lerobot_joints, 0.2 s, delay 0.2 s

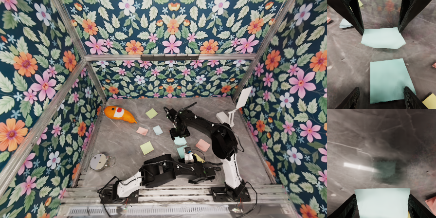R joints 39 124 102 -68 0 27, 321 -42 58, 0 0 -100, 23 -97 0, 74. L joints -81 132 89 -54 -59 -96, 209 -67 32, 85 19 -49, 20 -98 -3, 67. Camera -122 62 893, 64 0 -77, -1 -100 -1
{"right_j1.pos": 39.3, "right_j2.pos": 123.6, "right_j3.pos": 101.7, "right_j4.pos": -68.2, "right_j5.pos": 0.2, "right_j6.pos": 26.6, "right_grip.pos": 78, "left_j1.pos": -80.7, "left_j2.pos": 132.2, "left_j3.pos": 89.4, "left_j4.pos": -53.9, "left_j5.pos": -59.5, "left_j6.pos": -95.7, "left_grip.pos": 71}

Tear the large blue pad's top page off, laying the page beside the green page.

{"right_j1.pos": 39.3, "right_j2.pos": 123.6, "right_j3.pos": 101.7, "right_j4.pos": -68.2, "right_j5.pos": 0.2, "right_j6.pos": 26.6, "right_grip.pos": 74, "left_j1.pos": -80.7, "left_j2.pos": 132.2, "left_j3.pos": 89.4, "left_j4.pos": -52.5, "left_j5.pos": -61.2, "left_j6.pos": -96.2, "left_grip.pos": 70}
